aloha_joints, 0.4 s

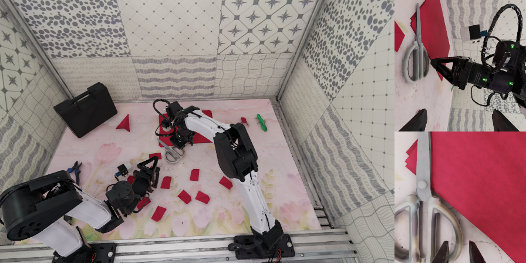R joints 34 132 111 -54 -3 -15, 415 -18 35, 16 18 -97, 75 -67 0, 22. L joints -52 95 11 79 -25 -91, 272 70 116, 88 -45 -11, 9 -5 99, 71. Camera -106 -68 794, 62 -3 -79, -5 -100 0
[-0.913, 1.666, 0.193, 1.375, -0.438, -1.585, 0.75, 0.599, 2.310, 1.934, -0.950, -0.044, -0.256, 0.23]

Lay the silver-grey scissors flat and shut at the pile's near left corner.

[-0.913, 1.666, 0.193, 1.371, -0.438, -1.585, 0.75, 0.600, 2.276, 2.047, -1.092, -0.043, -0.255, 0.24]
